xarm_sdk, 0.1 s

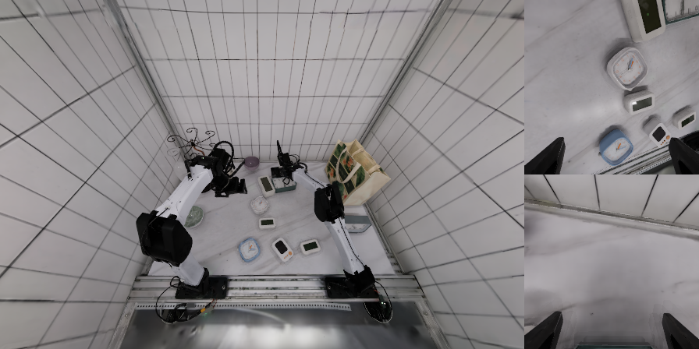R 614 -60 46, 66 12 -74, 19 -98 0, 93. L 340 178 203, 12 -36 -93, -6 -93 35, 92. Camera -54 60 800, 65 0 -76, 0 -100 0
right.set_servo_cartesian([614.2, -60.0, 45.8, 179.8, -42.0, 11.0])
right.set_gripper_position(850)
left.set_servo_cartesian([339.8, 178.1, 203.0, 159.3, -8.0, -0.9])
left.set_gripper_position(846)

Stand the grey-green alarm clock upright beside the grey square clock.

right.set_servo_cartesian([616.2, -62.2, 44.7, 179.7, -41.5, 11.6])
left.set_servo_cartesian([339.8, 178.1, 203.1, 159.3, -8.1, -0.9])
left.set_gripper_position(850)
